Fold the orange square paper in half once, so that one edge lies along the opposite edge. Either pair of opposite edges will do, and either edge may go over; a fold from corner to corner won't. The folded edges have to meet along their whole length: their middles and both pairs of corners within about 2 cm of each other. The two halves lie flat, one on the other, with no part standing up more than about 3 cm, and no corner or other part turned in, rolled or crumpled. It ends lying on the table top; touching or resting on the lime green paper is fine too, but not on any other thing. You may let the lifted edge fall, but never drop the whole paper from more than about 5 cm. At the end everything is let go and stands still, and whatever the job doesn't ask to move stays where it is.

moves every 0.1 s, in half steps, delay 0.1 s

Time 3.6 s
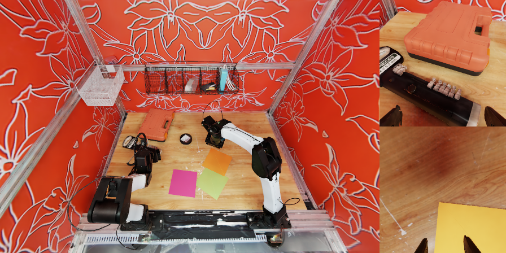C550 R537702383505597523592504461034 L441699376484543589598499518087

R478538473468512503500
R481536475472510501500
R489526474477508500500
R494522478480508500500
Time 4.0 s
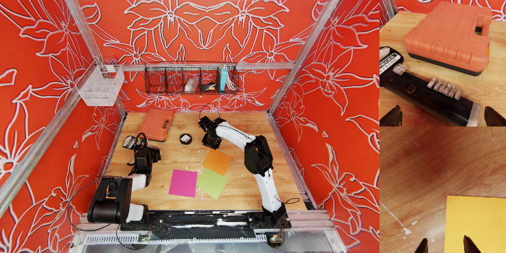C550 R532707383503599512590503456034 L441699376484543589598499518087

R497520480481506498500
R499522484483506499500
R502526484481506498500
R503526482481506498500
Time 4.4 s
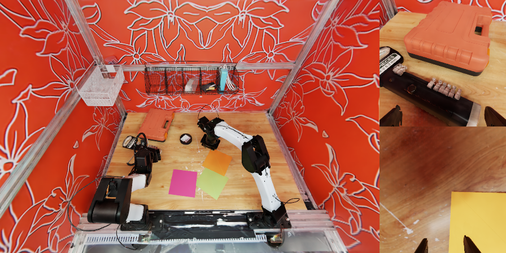C550 R531709382501600507589503455034 L441699376484543589598499518087

R501524486484506498500
R505518486487504497500
R508512486489504494500
R510506487491504496500
